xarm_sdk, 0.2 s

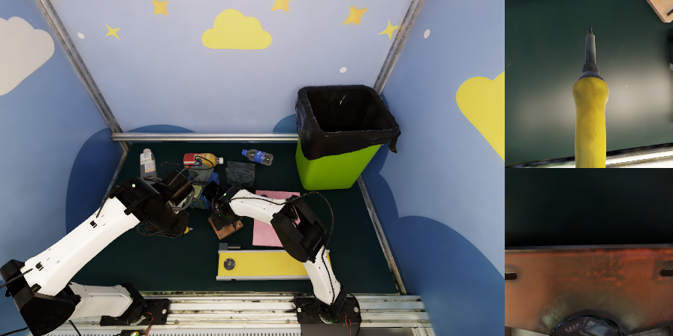R 306 37 37, 23 14 -96, 51 -86 -1, 61. L 183 165 213, 14 -3 -99, -18 -98 0, 14. Camera -121 -53 879, 64 -2 -77, -1 -100 1
right.set_servo_cartesian([306.0, 37.2, 37.1, -179.7, -15.5, 30.9])
right.set_gripper_position(536)
left.set_servo_cartesian([183.4, 165.2, 213.1, -180.0, -8.2, -10.3])
left.set_gripper_position(121)

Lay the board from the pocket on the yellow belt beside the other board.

right.set_servo_cartesian([305.0, 38.0, 25.2, -180.3, -14.6, 31.2])
right.set_gripper_position(546)
left.set_servo_cartesian([183.4, 165.0, 213.0, -180.0, -8.2, -10.3])
left.set_gripper_position(3)
